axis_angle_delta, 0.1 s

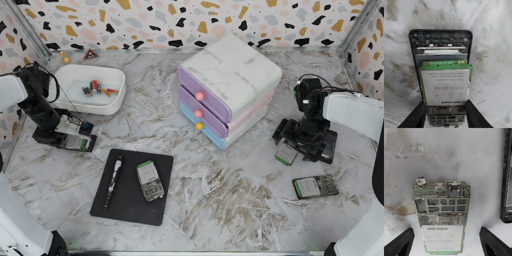R 329 -287 13, 0 0 -100, -58 -81 0, 81. L 346 405 27, -4 1 -100, -100 8 4, 50. Camera 7 -5 697, 50 3 -87, 3 -100 -2

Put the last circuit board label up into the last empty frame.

right gripper: 8.2
left position: 0.4 -0.1 0.5; rotation: -0.30 -0.69 -0.66 1.5; gripper: 0.8
